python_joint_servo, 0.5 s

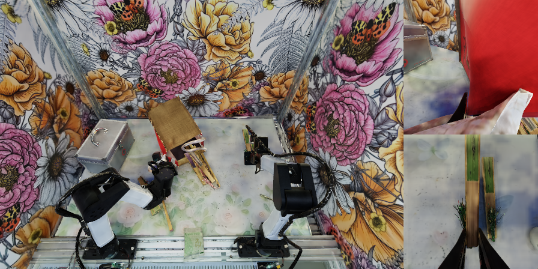R joints -3 97 50 -6 -2 -2, 404 -322 52, 59 -1 -81, 0 -100 1, 20. L joints -46 105 32 55 -51 -26, 360 111 113, 98 10 -18, 14 -97 21, 9. Camera -134 -59 878, 65 -1 -76, -1 -100 0
right.servo_j([-0.048, 1.701, 0.866, -0.113, -0.031, -0.043])
right.gripper.move(0.020)
left.servo_j([-0.803, 1.825, 0.557, 0.968, -0.892, -0.446])
left.gripper.move(0.009)

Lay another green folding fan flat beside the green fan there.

right.servo_j([-0.047, 1.715, 0.871, -0.087, -0.038, -0.039])
right.gripper.move(0.015)
left.servo_j([-0.805, 1.827, 0.559, 0.947, -0.895, -0.435])
left.gripper.move(0.000)
